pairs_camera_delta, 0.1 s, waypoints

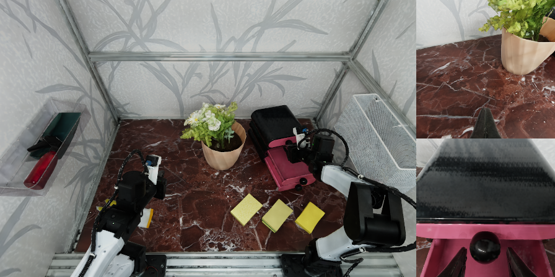R 360 36 930, -22 -29 93, 97 -19 17, 46. L -168 128 771, 27 -38 88, 95 23 -20, 0. Camera 882, 0 -64 -77

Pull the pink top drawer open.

R: position x=-1 y=-13 z=-3 rotation rx=+1.3 ry=+0.5 rz=+0.2 grip=-1 | L: position x=+0 y=+0 z=+0 rotation rx=+0.3 ry=-0.1 rz=+0.0
